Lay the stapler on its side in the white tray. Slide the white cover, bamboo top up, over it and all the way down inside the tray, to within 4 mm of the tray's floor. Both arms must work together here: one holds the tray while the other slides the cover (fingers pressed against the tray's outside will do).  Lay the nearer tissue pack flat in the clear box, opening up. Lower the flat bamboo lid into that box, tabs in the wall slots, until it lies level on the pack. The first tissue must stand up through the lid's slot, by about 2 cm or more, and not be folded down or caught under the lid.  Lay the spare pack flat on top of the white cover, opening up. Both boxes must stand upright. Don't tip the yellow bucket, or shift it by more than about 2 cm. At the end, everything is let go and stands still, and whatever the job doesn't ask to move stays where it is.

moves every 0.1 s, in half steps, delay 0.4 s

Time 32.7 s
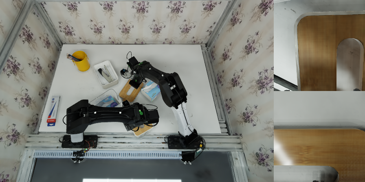C563 R495738379485598514553496585000 L494731317483594529587501549066

R525526533495496497500 L484520500497498507500
R515508520495496497500 L484520500497498507500
R507492505495496497500 L484520500497498508500
R498468498495496497524 L488516500497500507500
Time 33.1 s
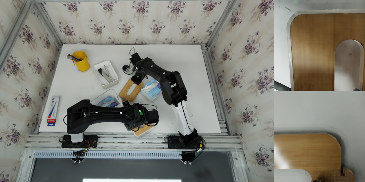C563 R499738387485597516554495584000 L496732317485594529587499549066

R497450496495496497524 L492510497
R499438496495496497517 L493504497
R501438496495496497500
R505456491495496497500
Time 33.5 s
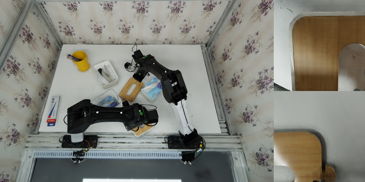C563 R501735390485598516554495584007 L494734318482594529587501550066

R505470489493496495500
R505490489493496495500
R503496493495496497500
R501508496
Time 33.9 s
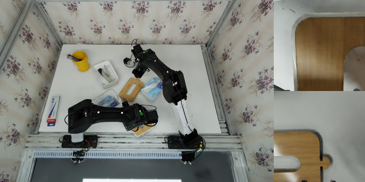C563 R500724391484597517554494584023 L493735318481594528587502550066

R502510498
R500510500
R498510500
R498510502
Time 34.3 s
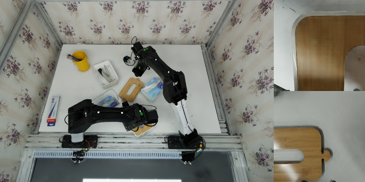C563 R501721390485598515554495584023 L493735317481594528587503550066

R498510502
R498512502
R500512500
R500508500
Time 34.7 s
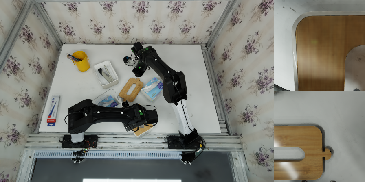C563 R501721389485598515553495585023 L493735317481594528587503550066

hold
hold
hold
L500498500500500500460
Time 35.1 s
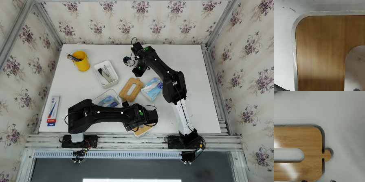C563 R501722390486598514553496585023 L493735317481594528587503550066

L500498500500500500460
L500498500500500500460
L502498500500500500460
L502498500500500500460
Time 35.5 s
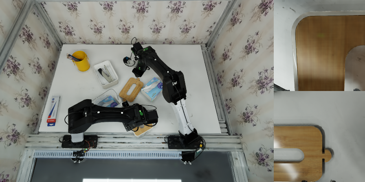C563 R501722390486598514553496585023 L493735317481594528587503550048

L502498500500500500460
L502456500502500498490
L502414502501500496490
L504374501503500492490
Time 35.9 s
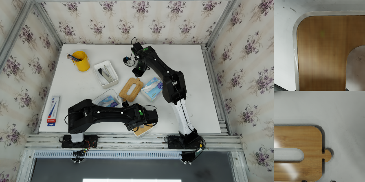C563 R501722390486598514553496585023 L493735317481594528587503550044

L504352501504500487490
L494350501505500489490
L486358500
L461378526505500495490
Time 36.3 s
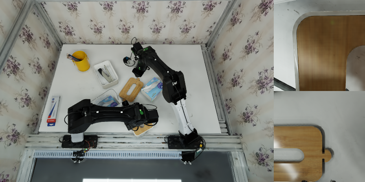C563 R501722390486598514553496585023 L494728317482594528587502550044

L443394553509500491490
L418412580512500486490
L418416594518502481490
L419432600520506481490
